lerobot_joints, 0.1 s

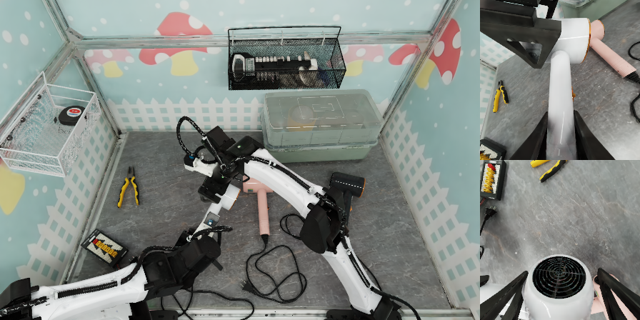R joints 48 136 137 -65 -12 -21, 356 126 159, 14 44 -89, 94 -34 -2, 92. L joints -62 55 26 -19 -43 -12, 216 142 132, 82 -11 -57, -35 -87 -34, 32. Camera -121 32 893, 62 0 -78, 0 -100 0
{"right_j1.pos": 47.7, "right_j2.pos": 135.9, "right_j3.pos": 136.6, "right_j4.pos": -65.1, "right_j5.pos": -11.5, "right_j6.pos": -21.2, "right_grip.pos": 99, "left_j1.pos": -62.2, "left_j2.pos": 55.1, "left_j3.pos": 26.4, "left_j4.pos": -19.2, "left_j5.pos": -42.6, "left_j6.pos": -11.6, "left_grip.pos": 34}

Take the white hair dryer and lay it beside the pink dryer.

{"right_j1.pos": 47.7, "right_j2.pos": 135.9, "right_j3.pos": 136.6, "right_j4.pos": -65.0, "right_j5.pos": -11.5, "right_j6.pos": -21.2, "right_grip.pos": 100, "left_j1.pos": -62.2, "left_j2.pos": 55.1, "left_j3.pos": 26.4, "left_j4.pos": -19.2, "left_j5.pos": -42.6, "left_j6.pos": -11.6, "left_grip.pos": 1}
